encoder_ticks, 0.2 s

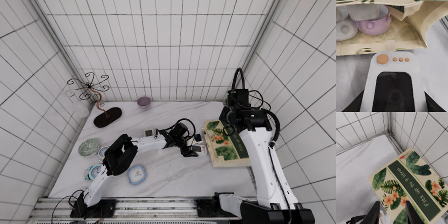R joints 1 76 90 -64 21 23, 329 -363 315, 60 -35 -72, -50 -86 0, 36. L joints -53 137 101 -10 36 22, 278 -226 55, -14 -81 -57, -99 7 14, 64. Camera -54 -59 800, 65 0 -76, 0 -100 0
2055,2911,3072,1320,2284,2312,36,1444,3606,3193,1938,2460,2297,64

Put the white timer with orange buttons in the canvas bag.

2055,2911,3072,1320,2284,2312,36,1444,3589,3192,1947,2466,2298,59
